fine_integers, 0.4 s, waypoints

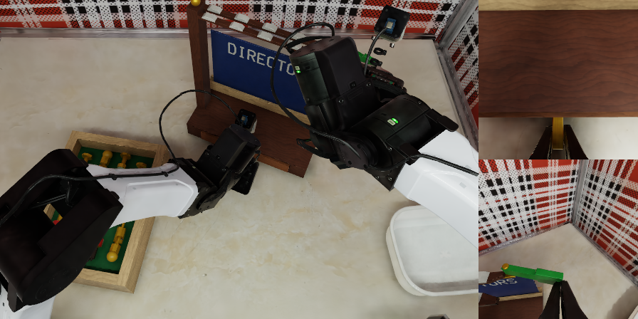R 377 -218 302, 78 -50 -38, -52 -85 4, 0. L 385 -31 21, 62 -28 -73, -42 -91 -1, 9. Camera -6 0 755, 47 -4 -88, -2 -100 3
37716,-21827,30182,22826,-6183,15138,0,38459,-3114,2088,27207,-6065,10788,883

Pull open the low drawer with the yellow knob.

39511,-22071,29982,23151,-5797,15467,96,34508,-1017,2088,27131,-6026,10934,0
